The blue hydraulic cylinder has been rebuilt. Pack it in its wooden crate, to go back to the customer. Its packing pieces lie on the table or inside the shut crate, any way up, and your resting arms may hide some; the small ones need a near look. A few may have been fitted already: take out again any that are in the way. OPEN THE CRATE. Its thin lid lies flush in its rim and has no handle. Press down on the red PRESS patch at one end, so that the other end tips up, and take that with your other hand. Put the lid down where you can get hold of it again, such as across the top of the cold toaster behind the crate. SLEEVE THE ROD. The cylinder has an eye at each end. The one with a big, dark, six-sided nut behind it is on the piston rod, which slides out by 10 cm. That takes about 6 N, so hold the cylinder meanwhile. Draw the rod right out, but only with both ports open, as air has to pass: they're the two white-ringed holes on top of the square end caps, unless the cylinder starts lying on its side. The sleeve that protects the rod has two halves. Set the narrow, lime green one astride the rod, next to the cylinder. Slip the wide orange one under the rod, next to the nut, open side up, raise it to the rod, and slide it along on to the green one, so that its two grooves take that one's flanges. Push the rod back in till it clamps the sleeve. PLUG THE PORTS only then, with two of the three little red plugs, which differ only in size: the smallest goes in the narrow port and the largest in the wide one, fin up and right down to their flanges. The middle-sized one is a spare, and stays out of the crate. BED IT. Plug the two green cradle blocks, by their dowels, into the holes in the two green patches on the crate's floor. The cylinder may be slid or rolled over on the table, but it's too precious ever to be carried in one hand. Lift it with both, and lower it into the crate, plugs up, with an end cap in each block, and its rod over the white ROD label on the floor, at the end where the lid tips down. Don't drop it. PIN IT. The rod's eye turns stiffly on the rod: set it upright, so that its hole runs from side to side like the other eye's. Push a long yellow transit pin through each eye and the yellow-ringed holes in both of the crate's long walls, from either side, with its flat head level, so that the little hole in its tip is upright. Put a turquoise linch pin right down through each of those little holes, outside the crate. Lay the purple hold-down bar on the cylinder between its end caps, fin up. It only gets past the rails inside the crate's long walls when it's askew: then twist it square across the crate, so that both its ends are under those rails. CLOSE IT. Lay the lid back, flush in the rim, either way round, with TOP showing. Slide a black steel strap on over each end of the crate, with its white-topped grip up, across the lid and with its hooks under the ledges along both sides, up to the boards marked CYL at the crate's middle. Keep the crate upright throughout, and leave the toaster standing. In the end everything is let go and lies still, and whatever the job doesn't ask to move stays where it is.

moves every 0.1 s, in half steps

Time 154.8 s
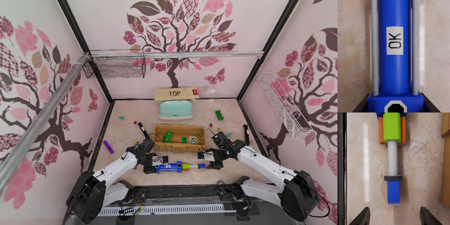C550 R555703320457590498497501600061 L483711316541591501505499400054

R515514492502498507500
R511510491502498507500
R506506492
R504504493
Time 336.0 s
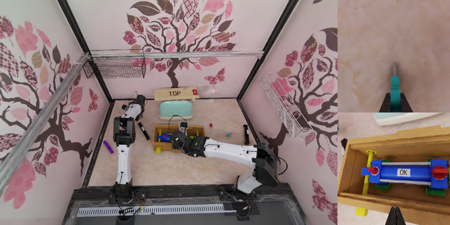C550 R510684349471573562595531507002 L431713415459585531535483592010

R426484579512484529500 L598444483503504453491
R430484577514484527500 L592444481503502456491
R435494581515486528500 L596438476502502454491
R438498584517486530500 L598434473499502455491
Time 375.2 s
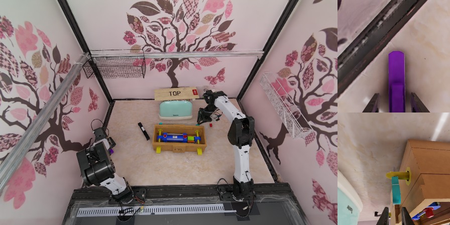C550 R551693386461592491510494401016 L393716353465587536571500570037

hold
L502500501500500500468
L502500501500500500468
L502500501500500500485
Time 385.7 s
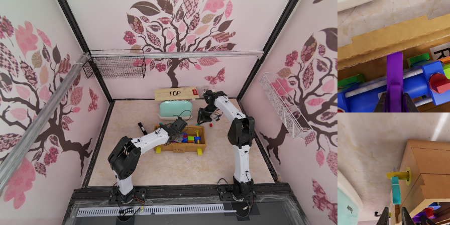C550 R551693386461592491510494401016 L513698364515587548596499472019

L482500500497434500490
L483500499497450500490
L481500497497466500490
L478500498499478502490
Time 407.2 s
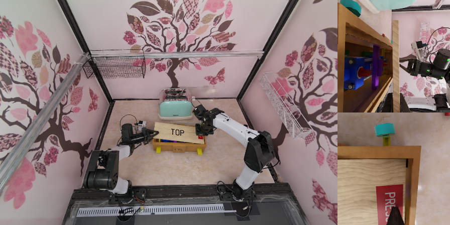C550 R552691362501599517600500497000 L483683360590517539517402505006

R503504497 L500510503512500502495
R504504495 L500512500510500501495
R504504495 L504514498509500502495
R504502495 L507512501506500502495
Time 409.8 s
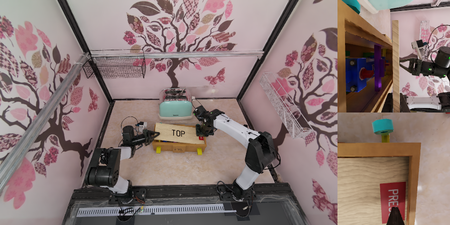C550 R553693361501599517600500497000 L485685360590516540517401500006

R499514502
R496514505
R496514505
R496510507
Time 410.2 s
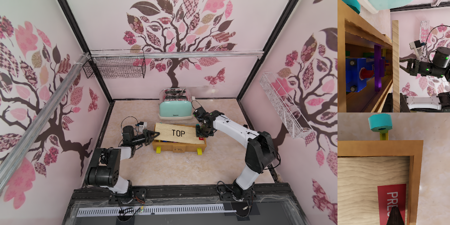C550 R553695361501599517600500497000 L485685360590516540517401500006

R498506506
R498504506
R496504505
R496504505
R496504505
R496504505
R496504505
R498504506
R499504504
R497502503
R497502503
R497502503
R499504504 L503502500500500500523
R497502503 L503502500500500500523
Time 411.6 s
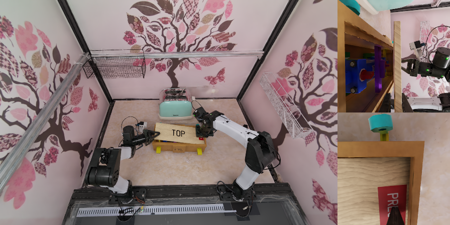C550 R553695361500598518600500497000 L486685360590516540518402499019

R497502503 L500502500498500499517
L490500502
L490498502
R503502497 L492500501
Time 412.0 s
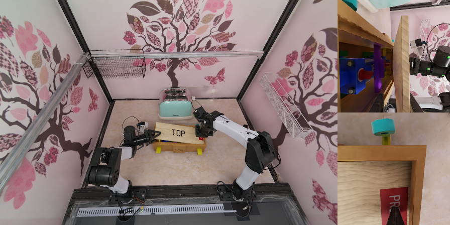C550 R552695362500598519600501497000 L486685360591516539518402499027

R503502497 L482498493
R503502497 L477496486500502500500
L474490481
R501502496 L477486478504506501500
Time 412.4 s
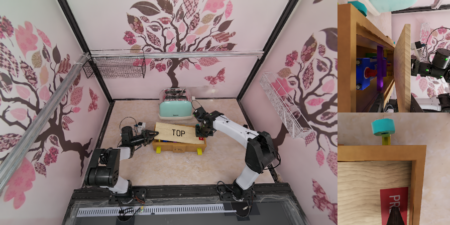C550 R552695362500598519600501497000 L482685360590516541517401501027

L478486476503506500500
L478488476502506501500
L477490475500506500500
L477490475500506500500
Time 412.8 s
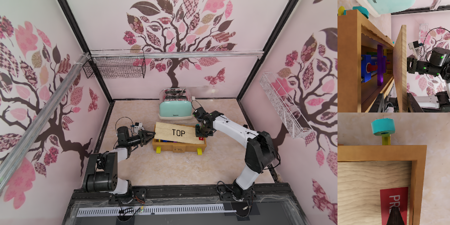C550 R552695362500598518600501497000 L477684358589516542517402500027

L477490475500506500500
L477488475500508500500
R503496497 L487486478503508500500
R503494497 L496484486503508500500
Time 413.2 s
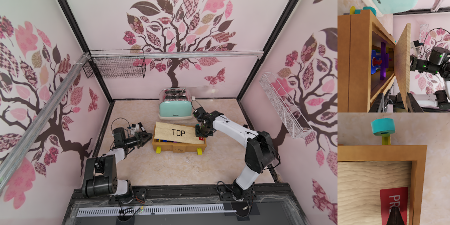C550 R552695362500598518600501497000 L473685355589517542517402503027

R503492497 L503482490506508500500
R503490497 L504480495506508500500
R503490497 L503478497508506499500
R501488498 L503476497508506499500
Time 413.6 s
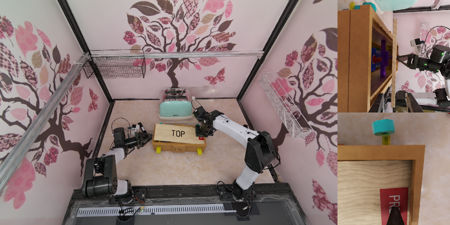C550 R552694362500598518600500497000 L473684355590517540517402503027

R501488496 L501480498507504501500
R501488496 L501488498
R504488495 L500496500
R504488495498500499500
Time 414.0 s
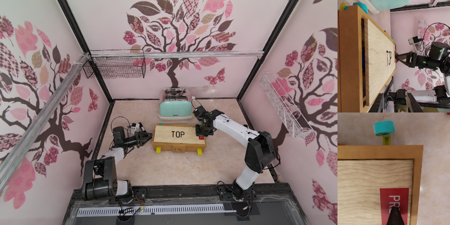C550 R552693362500598518600500497000 L474682355591516539518402499027

R504474495
R503462497
R501458498
R499456502
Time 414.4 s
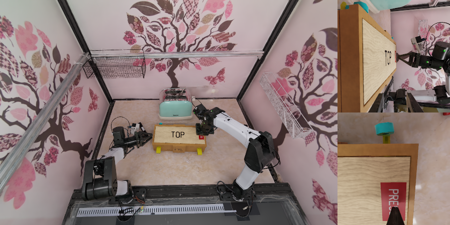C550 R553689361501599516600500497000 L474682354591516539517402500027

R501462498
R503468500
R502470501
R500470500
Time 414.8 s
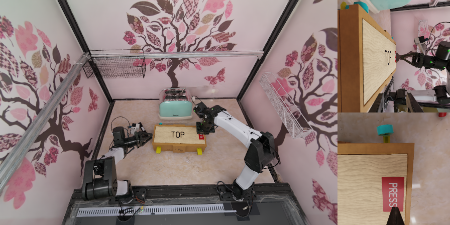C550 R553686361501599516600499497000 L474682354591516539517402500027

R499470502
R499470502
R500476503
R500482503
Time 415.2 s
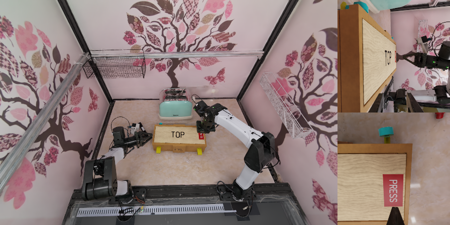C550 R553683361501599516600499497000 L474682354591516539517402500027

R500486503
R499488504
R499486504
R499488504
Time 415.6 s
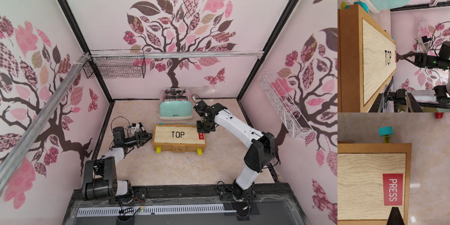C550 R553683361501599516600499497000 L474682354591516539517402500027

R497490503
R499492502
R499492502
R502494501
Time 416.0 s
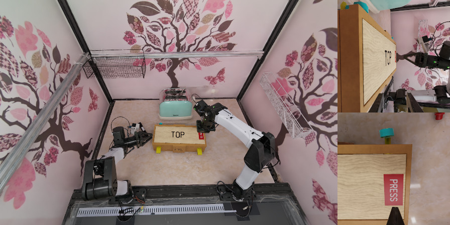C550 R553682361501599516600499497000 L474682354591516539517402500027

R502496501
R500496500
R500496500
R500496500
R502496501
R502496501
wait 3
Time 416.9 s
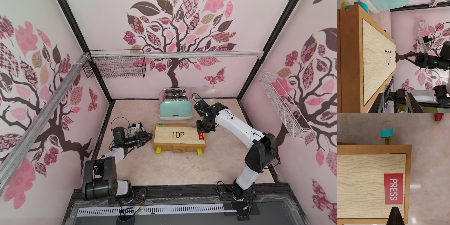C550 R553681361501599517600500497000 L474682354591516539517402500027

hold
hold
R523508519503500503540 L498502522493494505513
R544514537505500504540 L492504543488488511513
R563520553505500504526 L491506560482484516507
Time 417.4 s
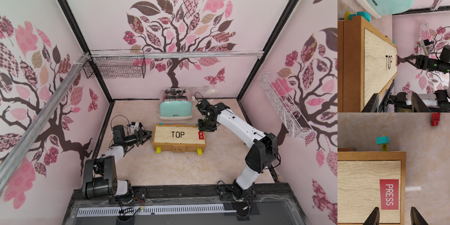C550 R556682365500598519600501496039 L472681359588519543520402502039

R551520542 L494512547483488514500
R549522535502496504500 L496524539479488516500
R554528532502496504500 L496534536473488519500
R569534537502500504500 L494534542474486522500
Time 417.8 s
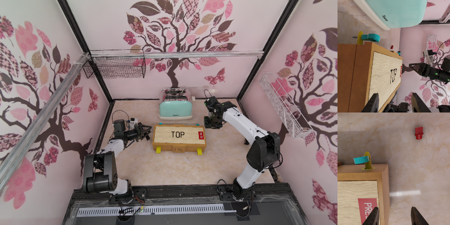C550 R566684371499598521600502494039 L471682367583529547527404511039

R555524531 L496528530479490519500
R552520528505500504500 L496532523478490520500
R556522526 L495536522475490523500
R573526528503500503500 L494536529475490526500
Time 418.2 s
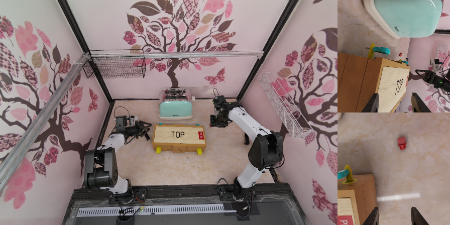C550 R577686376499597524600503491039 L469684373577541550535409521039

R559520523 L495532519479494522500
R556522521503500503500 L494536513478494523500
R558524518503498503500 L493538512477494525500
R575530519503500503500 L493538515476494529500
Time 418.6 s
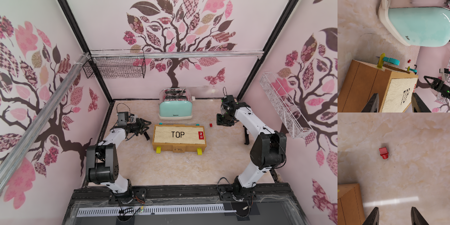C550 R588688380500596527599503488039 L467687378569553549543415531039

R562526513 L495532509481496523500
R561524512504500501500 L492534504478496523500
R560526509504498501500 L490536502477498525500
R576528509506500502500 L489534507477498528500
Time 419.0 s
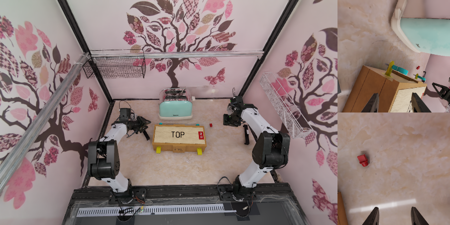C550 R599690381502596529599502485039 L465689381561564547551423538039

R562520507 L494530500481500523500
R560520506506500502500 L492532494479500525500
R560520503506498502500 L491534492478500526500
R574526499504500501500 L490534497476500529500
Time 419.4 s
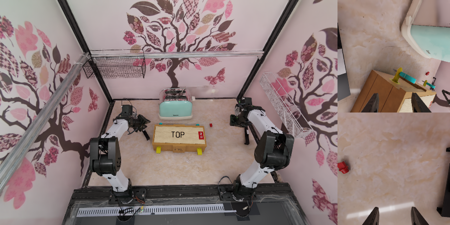C550 R611692382504595531598502482039 L464691383553573544558432544039

R562522497 L492528494479500525500
R559522495506500500500 L491530489478500526500
R560526490504498501500 L489530485477502528500
R574528486506502500500 L486532488474502531500
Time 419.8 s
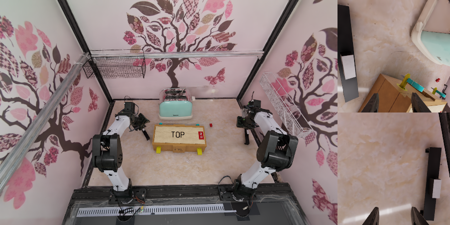C550 R623694380506594533598501479039 L462693385543581540564442550039

R562520492 L489528485479502525500
R557518491506500500500 L487528481479502525500
R551518488506500500500 L488526480479504525500
R555520484 L490522487479504525500
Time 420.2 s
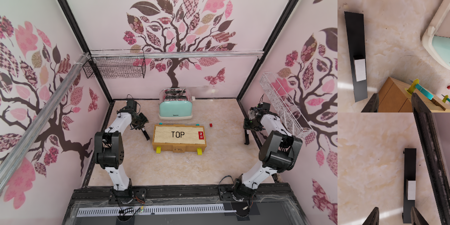C550 R634695378510593535597499475039 L460695386534587535570452553039

R551520483504502501500 L492520485481504523500
R536516491 L493520481482504519500
R515516497 L488522480478504526500
R502514501 L483522483475506533500
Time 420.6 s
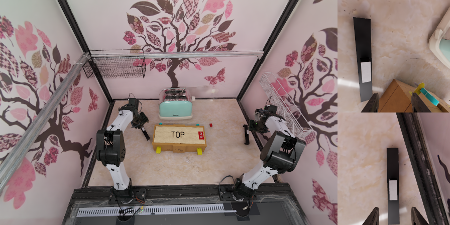C550 R640696376512592536596498474039 L458695387526592531573461555039

R496514502 L479520482472508539500
R494516500 L477520475471508541500
R496514499 L474520468471506538500
R498512499 L473520464472506537500
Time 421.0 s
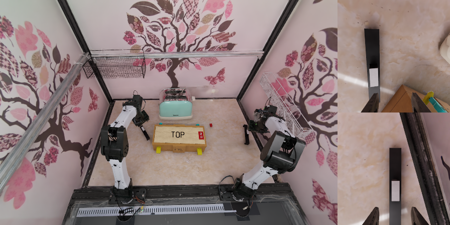C550 R639697376510592537597499475040 L456696388512596524579476556039

R501510498 L473518464472508537500
R501508498 L471514466472510537500
R500508500 L479512469474508531500
R500508500 L484512469479506522500
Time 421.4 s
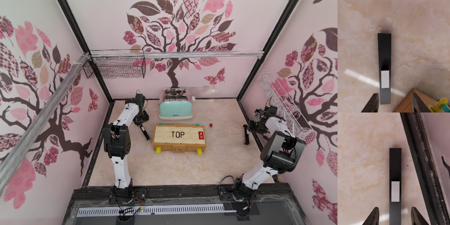C550 R640697376509592537597500475040 L453696388499598518582490556039

R500506500 L490514468483506514500
L493514471484504510500
L496512473485504508500
L498512475485504508500
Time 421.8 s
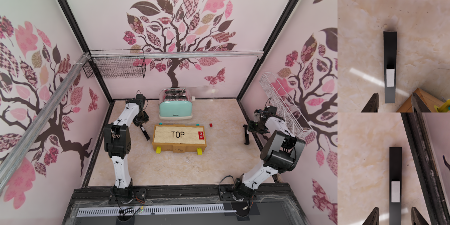C550 R639698376509592537597500475040 L452696386496599515583495556039

L498510480489504507500
L500508487492504504500
L500502494
hold
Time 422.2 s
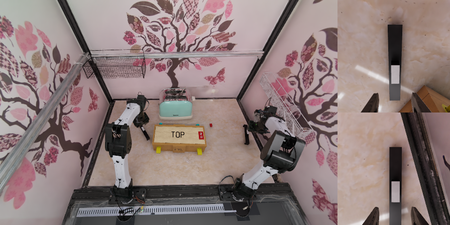C550 R639698376509592537597500475040 L452698384494599510584499554039

hold
hold
hold
R502522504 L500524506
R504540508501502498500 L501542508
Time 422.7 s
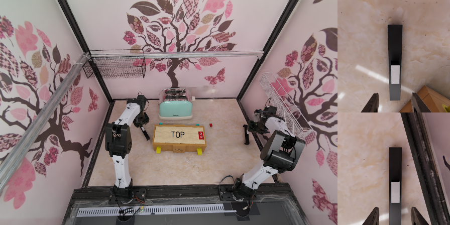C550 R640699376509592537597500475040 L452698384494599511584499554039

R505546509 L502552510
R504548508 L502556504
R505536509 L500550503
R505530509 L500540503
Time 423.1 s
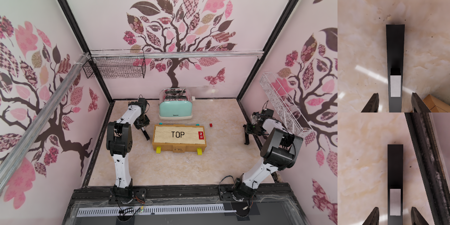C550 R640706377509593536597500475040 L452705384494599509584500554039

R504526508 L500536506
R504522508 L500532506
R502520507 L500530503
R500520506 L499530502
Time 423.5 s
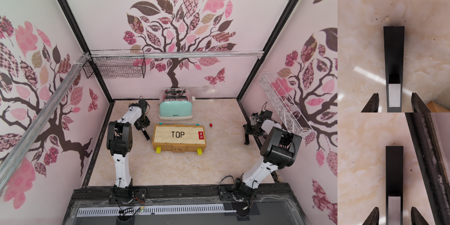C550 R641709378509592537597500475040 L452708385494599510584499554039

R499522504 L499530502
R499522504 L498532499
R499516502 L498526499
R499510502 L498520496
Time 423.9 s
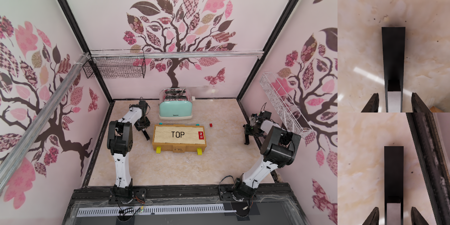C550 R641711378509592537597500475040 L452711385494599511584499554039

R498506499 L498514499
R498506499 L498514496
R498506499 L498514496
R497506497 L498514496
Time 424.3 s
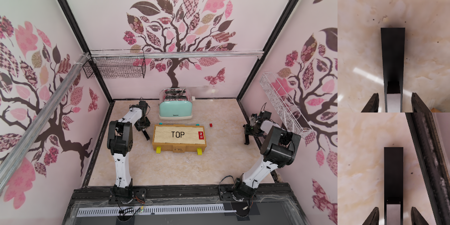C550 R641712379510592538597500475040 L452712385494599511584499554039

R497506497 L498510496
R498504499 L500506500
hold
hold
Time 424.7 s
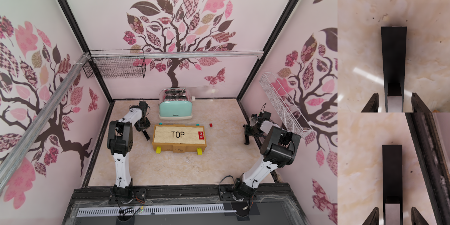C550 R641712378510592537597500474040 L452712385494599511584499554039

hold
hold
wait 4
R500500500499500502467 L501500498500500500467
R500500500499500502467 L501498498500500500467
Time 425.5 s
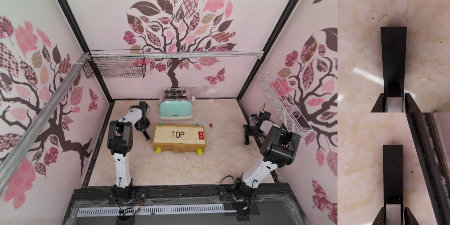C550 R641712378510592537597500474019 L452713385494599511584499554019

R500498500500500500483 L501500498500500500484
R500498500500500500494 L498498499500500500493
R501498498500500500494 L498498499500500500493
R501498498500500500494 L501498498500500500493
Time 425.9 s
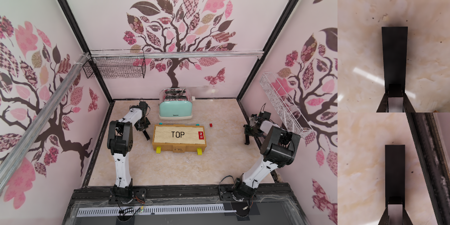C550 R641712378510592537597500474014 L452713385494599511584499554014

R500480497497502500490 L501480496
R497462495 L499462492499502502490
R470444501493502499490 L502432488496504505490
R447426510493502499490 L503402487495508506490
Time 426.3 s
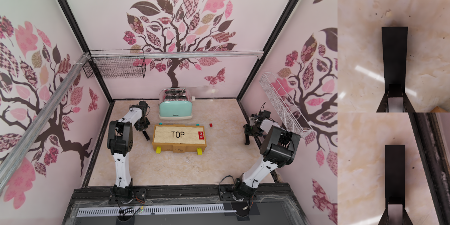C550 R638711378509594533597500474014 L452710384494600508585501553014

R426424516494500495490 L509380492499510507490
R420426514495500493490 L512378489501512508490
R422434505494502492490 L511380478498514512490
R452448501498506493490 L504406477498510509490
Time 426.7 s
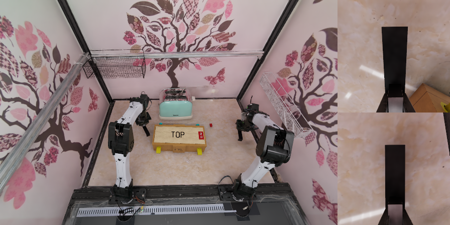C550 R624704381509596528598497479014 L455696385492599508588503548014

R454448498499506492490 L507406472501514511490
R449444496501504490490 L510406466503516513490
R436434499499502489490 L517392467506520515490
R448438503503502490490 L512400476509516511490
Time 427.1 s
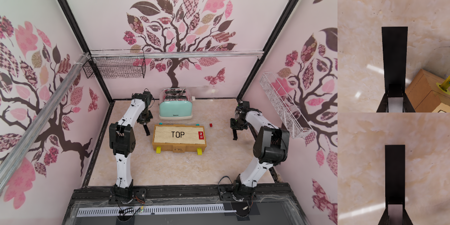C550 R613701381511597524598493481014 L459688382489599506591508540014

R450436497503502490490 L513408472513518513490
R449440489503504490490 L512418463511520515490
R439434486503502487490 L518420460513526519490
R451438490506502490490 L514432470511520515490
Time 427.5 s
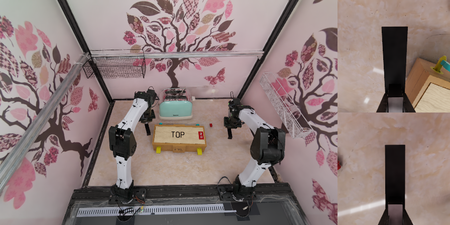C550 R602697380515597522598489484014 L464680378485598511595512530014

R453438487507502488490 L515442473514520514490
R453438481506502487490 L512452473513522516490
R443434478506502484490 L516454472514524517490
R453440484507500488490 L513454482515520513490
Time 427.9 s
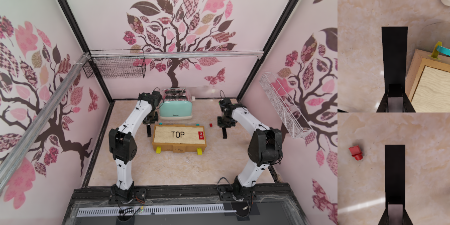C550 R591693378519596521598484487014 L468677373480597514597517519014

R457444477510502488490 L513474485513520513490
R458450470510502485490 L510496485507518516490
R446448465511500483490 L512512479502522520490
R455452473510498488490 L512502489504516514490
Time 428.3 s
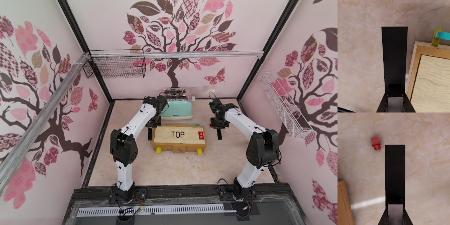C550 R580690374523595522597478491014 L472680369475596513597525508014

R459456471513500487490 L509508489504516514490
R460458469516500487490 L505520488501512514490
R454458464518498484490 L501534483499512517490
R459464468516498487490 L502522488500510513490
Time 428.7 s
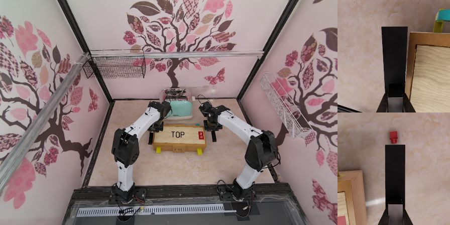C550 R569687370526592528596474495014 L473687365469595510595531499014

R474476468513500487490 L503504500505508509490
R488484471512502489490 L498490509509504505490
R492488472512500489490 L498488509507502504490
R491484474512498489490 L498488506506502502490
